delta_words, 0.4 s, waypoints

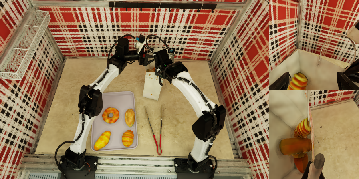R 182 709 573, 21 72 66, 96 0 -30, 2. L 112 672 658, 98 6 18, 19 -17 -97, 77. Camera 970, 1 85 53, 100 -1 0

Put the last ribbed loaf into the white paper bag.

R right 0 close 2 L up 14 near 3 tipaway 3 cw 1 tipright 2 open 1
